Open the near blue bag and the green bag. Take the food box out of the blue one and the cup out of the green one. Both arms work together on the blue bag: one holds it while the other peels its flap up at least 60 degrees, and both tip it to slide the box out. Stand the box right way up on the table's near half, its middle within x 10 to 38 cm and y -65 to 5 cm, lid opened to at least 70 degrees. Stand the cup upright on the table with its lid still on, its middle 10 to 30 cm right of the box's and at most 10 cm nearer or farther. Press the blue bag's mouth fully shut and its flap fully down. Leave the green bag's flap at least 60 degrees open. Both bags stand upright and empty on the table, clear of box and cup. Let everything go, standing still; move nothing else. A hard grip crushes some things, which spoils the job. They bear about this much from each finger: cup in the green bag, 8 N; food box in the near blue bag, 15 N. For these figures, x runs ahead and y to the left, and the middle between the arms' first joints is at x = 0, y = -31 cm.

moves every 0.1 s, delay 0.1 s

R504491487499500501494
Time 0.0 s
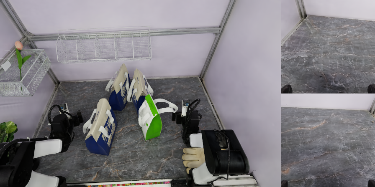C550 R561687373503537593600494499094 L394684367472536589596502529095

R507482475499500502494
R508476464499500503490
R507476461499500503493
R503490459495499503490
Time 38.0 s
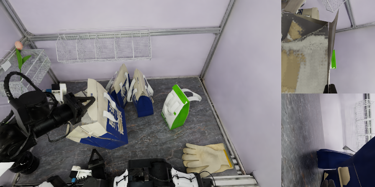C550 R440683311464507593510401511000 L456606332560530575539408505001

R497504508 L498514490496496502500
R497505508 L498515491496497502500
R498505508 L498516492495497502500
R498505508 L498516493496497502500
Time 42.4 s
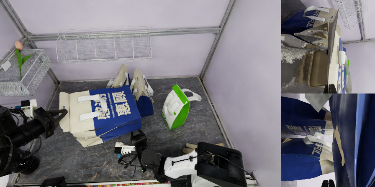C550 R490660331465498593493400495000 L426620327549535580539409515001

R507503498503497496500 L504527494504510500500
R508508499503498492500 L502534494503509499500
R507515499503498491500 L501536496503507499500
R505520499503498490500 L502533497504507499500
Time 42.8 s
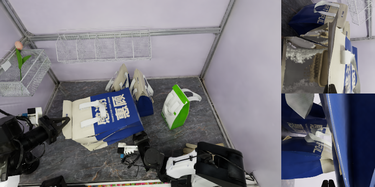C550 R492662332463498593488401493000 L425632326552536578540410516001

R505522499503498491500 L503533497505507500500
R504522499499493492500 L502532498505507499500
R504523499494489492500 L501532498506507500500
R503516498494490495500 L503519499506507500500
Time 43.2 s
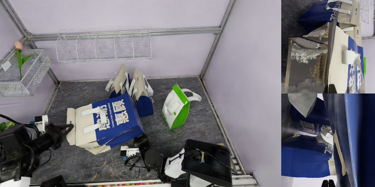C550 R493671333461503592476403493000 L423647325552537577540410516001

R501518495493489494500 L503517499506506500500
R501521494493490493500 L504514499507506500500
R503522495492490492500 L504519499505505499500
R503516495494493494500 L504513499504505499500
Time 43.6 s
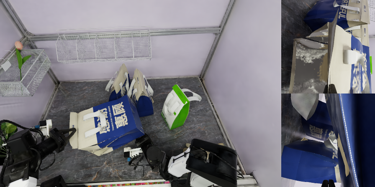C550 R494675333455510589470405495000 L423655325553536577540410515001

R503509495496495494500 L504507499505505500500
R503506494498496493500 L504505499506505500500
R505503495499497493500 L504506499505505499500
R505502496500498493500 L504506499504505499500
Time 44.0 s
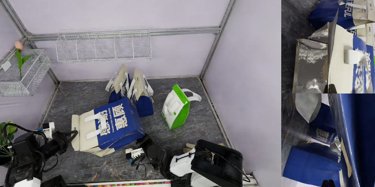C550 R494678333452517586464407498000 L423661325553536577541410514001

R505502497500498493500 L504504499504504499500
R505502497501498493500 L504503499504504499500
R505500498501499494500 L504503499503504499500
R504499498501499495500 L504504499503504499500
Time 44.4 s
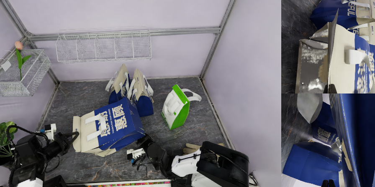C550 R495678333452519586459409497000 L423664325554535577541410513001

R504499498501499496500 L503501499503504499500
R503499498 L503499498503504499500
R502498498 L503496498503504499500
R502498498 L504496499503504499500
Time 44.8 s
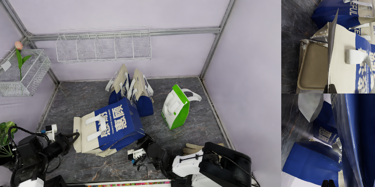C550 R496679333453521586455411497000 L423666325554535576540409513001

R502497498 L504496498503504499500
R502498499 L504496498503504499500
L504497498502503499500
R501503499 L503498499
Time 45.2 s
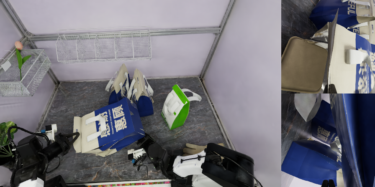C550 R496677333453520586455411496000 L423666325555534576541409511001

R501503499 L502499499
R501502499 L502500499
L502501499
L502501499
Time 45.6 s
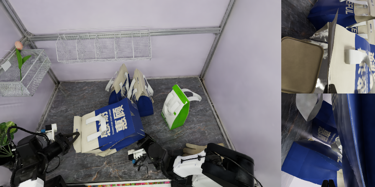C550 R496678332452520586455411496000 L423665325556533576541409509001

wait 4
R502493500495503505500 L500507499
R504487501491506511500 L500515499
R510480501489507512500 L506517500
R514478503489508511500 L512513501
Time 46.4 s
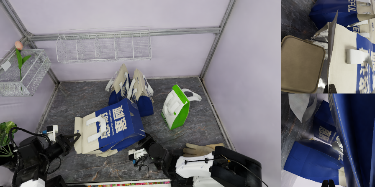C550 R497676332452521585459409500000 L424668325557533575540409510001

R520487504492506506500 L518503503
R524497503493504501500 L518498506502497502500
R524505502495502498500 L519495507502496501500
R525506501496501498500 L520494506502496501500
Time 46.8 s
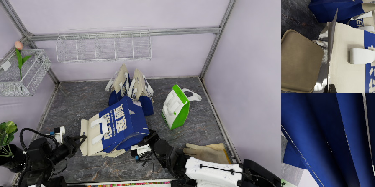C550 R504668333455522586467406506000 L431672324559534573540409510001

R529505501496501500500 L523484506502496500500
R532502501496501502500 L526474506503496500500
R528501500496500503500 L523469507504496500500
R517501499497499502500 L516454509506496500500
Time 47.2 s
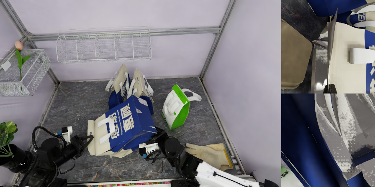C550 R514666334455520587472404507000 L440671324559537572540409513001

R507501498497499502500 L508445509507496500500
R503500498498500502500 L504441508506496500500
R498495497501501502500 L501442506504496500500
R496491498504504502500 L499448504501496500500
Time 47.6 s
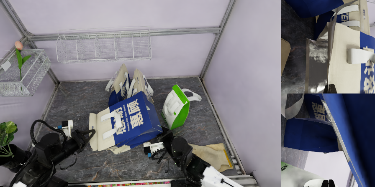C550 R518664334456518588475404507000 L445656325559532574540409508001

R494489499506505501500 L497453503499495501500
R492488500507508501500 L496455503498495501500
R493487502508510501500 L495456503498495502500
R493486502509511501500 L494458503498495502500
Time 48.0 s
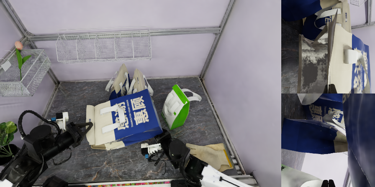C550 R514663332457516589474404504000 L446640325560531574539408506001

R491485502508514504500 L493458503498495502500
R488485501508515507500 L492458503498494502500
R489485501507515508500 L492464503499494501500
R485482501506516511500 L491465503499494501500
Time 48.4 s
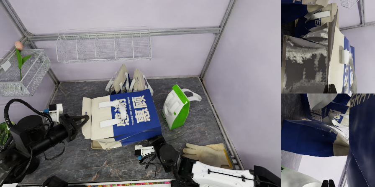C550 R509665331463514592469405502000 L446625325561531573539408506001

R479480501506517514500 L490464503498494502500
R470484499505514514500 L489466504499494502500
R468493498504511513500 L489471504499495501500
R478495498504509511500 L490486503499495502500
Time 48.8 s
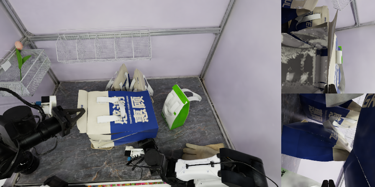C550 R499667329472512595469405503000 L446614325561531573539408506001

R476499497503505507500 L490490503499495502500
R471502496501503502500 L491490503499495502500
R466505495500501498500 L491489504499495502500
R462508494500499495500 L491489504500496502500
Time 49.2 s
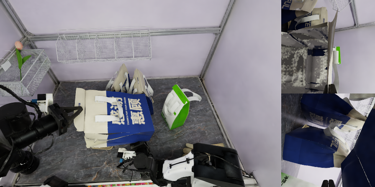C550 R491671328475510596469405502000 L445610325560532573539408507001

R462515493499497491500 L491491504500496502500
R461519493499497488500 L492492503500496502500
R459518492500496489500 L493493503500496502500
R457517491501497491500 L494494502500496501500
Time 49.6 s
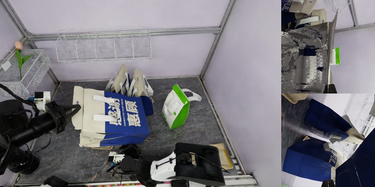C550 R480674326472513595463407502000 L444608325560532574539408508001

R458516491501497493500 L494496503500496501500
R457513490502498496500 L494497503499496502500
R457511491502499499500 L494497503500496502500
R459510491503499500500 L493497503500496502500
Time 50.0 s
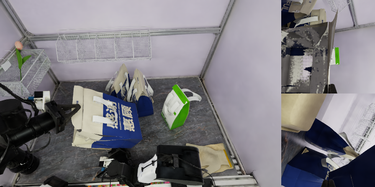C550 R465680323467515593456410499000 L444608325560532574540408508001

R459507491503500502500 L493497503500496503500
R460505491503501504500 L494497503500496503500
R462502492502502505500 L495497503500496503500
R474502494502502504500 L496500503500497503500
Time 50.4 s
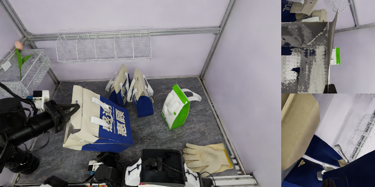C550 R453683320465513593457410497000 L444607325559533574541409509001

R479502494501502504500 L497499502501498502500
R482504494501502503500 L499499501501499502500
R480504494501502503500 L500498501
R483504493500502503500 L501498500
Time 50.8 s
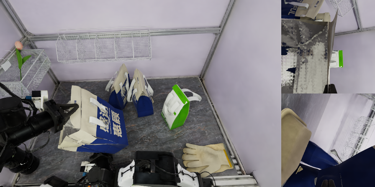C550 R444682319464511593462408496000 L442608325555536575543410511001

R487505494500502502500 L501498500
R489506494500502502500
R490507495 L501499500500501501500
R490508495500502501500
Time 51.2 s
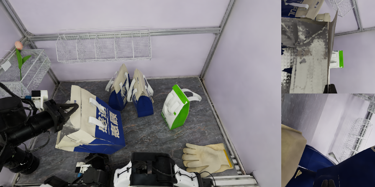C550 R440681318463510592465406496000 L442608326555536575544411511001

R490508495
R491508494500502501500
R494509495
R497509495
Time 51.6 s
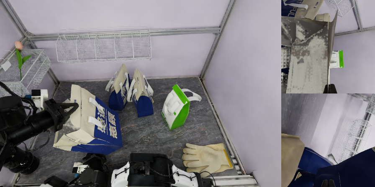C550 R437681317463509592467406496000 L442607326555536575544411510001

R498509496
R498508496
R498508496
R498508496
R499508497
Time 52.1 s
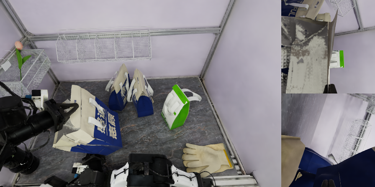C550 R436682317463509593467406496000 L442608326555537575545411511001

R500505498
hold
hold
hold
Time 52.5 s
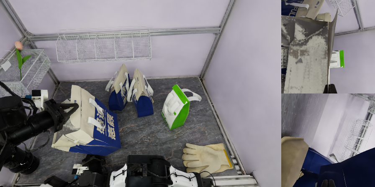C550 R436683316464509593466406496000 L442608326555537575545411511001

hold
hold
R499500498 L492500508500500503500
R499500496 L484501515500501506500
R498500494 L477502521499502508500
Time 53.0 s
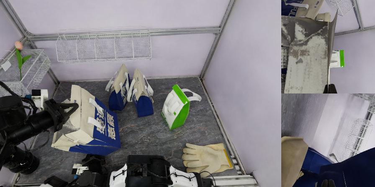C550 R436683316465509593467406496000 L442608326555537575545411510001

R498501494 L478505520498504510500
R498501493 L479507519497508511500
R498501494 L477507519497509512500
R498501493 L474508521497509512500
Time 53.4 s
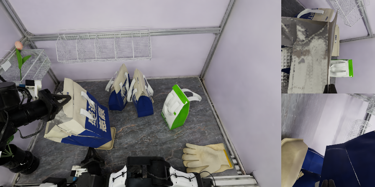C550 R435683314464509593467406496000 L431608337548544576554417514001

R500503495497501502506 L475507520497510512500
R503505498495502504506 L476507520497510512500
R506505500494502505506 L477508520497509512500
R507503501493503506506 L479510524497508510500
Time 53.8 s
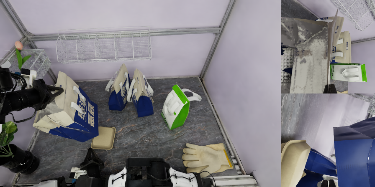C550 R435684312465511593469405499001 L420608346544552573565425514001

R508499501492503508505 L481511527497506508500
R508495501493503509500 L483511528497505507500
R508489501493504511500 L486512531497504504500
R507486501493504512500 L488512534498503503500
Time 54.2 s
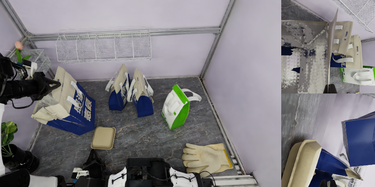C550 R437689312467516593472404506003 L414611357542558570573433512001

R508485501493504513500 L489512536498501502500
R508484501493505513505 L489512539
R508484501493505513505 L489510541499500502500
R508484501493505513500 L489509543
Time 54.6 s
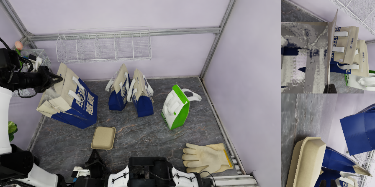C550 R439689312469519593479403513004 L411614367542561567574434513001

R509484501493505514500 L489510544500500502500
R509483501493506514500 L490512543500500502500
R509483501493506514500 L490513540499500502500
R509482501493507516505 L493519533497500507500
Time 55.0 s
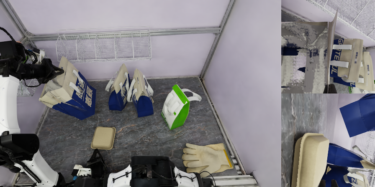C550 R441689313472523593490403521006 L406616383540560569576436512001

R511481501492508518505 L496525525496500512500
R512480501492509520505 L501533512494500517500
R512479502492509521500 L502536503493499521500
R512477502492509523500 L508534501495499511500
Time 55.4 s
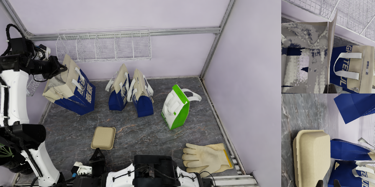C550 R444688313475527593506404529012 L406622392533566568583446512001

R512477502492510523500 L513525500498498499500
R510475502492510525500 L517510500503498492500
R509474503492511526500 L521501501505497488500
R508473503492511527506 L522501502504498489500
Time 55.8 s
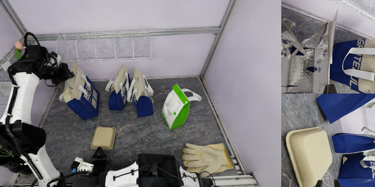C550 R446685313478529593525409534012 L410632392531571563586450514001

R507472503492511528506 L522503503503499492500
R505470504492511528506 L519505504502499495500
R503468504492510529500 L517506502502498496500
R500465505492510529500 L515506501502498497500
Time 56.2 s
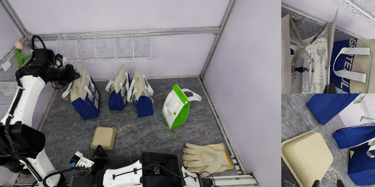C550 R446680313480530593549421536019 L417634393536567565582444513001

R498464505492509529500 L513506500501497498500
R493458506493508530500 L507502500501497499500
R490454508493507530500 L501500499501497499500
R487457519493506527506 L497499498501497499500
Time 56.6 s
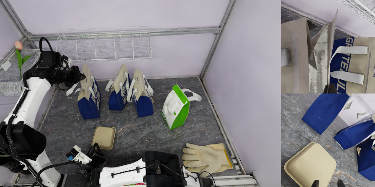C550 R443671313479531593574443536020 L423637395537566565581443512001

R486462530493505525506 L496499497
R490472531493504519500 L497499497
R490481536494503516500 L497498496
R487487538494501515500 L497499497
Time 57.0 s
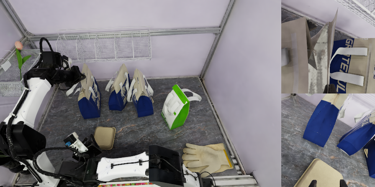C550 R438662320478532592587463533026 L423637395537565566581442512001

R486492537495501514500 L498499497
R486497541496500513500
R486500542496499512500
R486499539497499511500 L500502499
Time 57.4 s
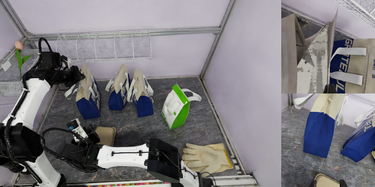C550 R435659332477533592592477531026 L422637394536565567580442513001

R487494541498498511506
R488492540499498511506
R490492538500497510500
R491493527501497507500
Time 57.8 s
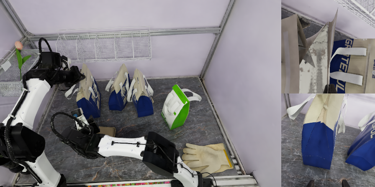C550 R432659345475533591595488530031 L422637394536565567580442513001

R492493523501497506500
R493492520501497505500
R494492520502497505500
R496492519502497504500
